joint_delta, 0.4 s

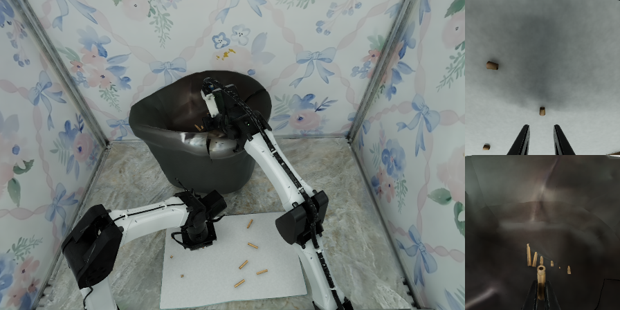R joints 33 131 151 -51 0 -1, 518 20 328, 72 45 -53, 53 -85 0, 6. L joints -46 107 72 -55 -1 -63, 228 66 37, 0 1 -100, 27 -96 -1, 25. Camera -115 -73 876, 66 3 -75, 0 -100 -4

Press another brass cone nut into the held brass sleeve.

R499508514492499501494 L500500500500500500499
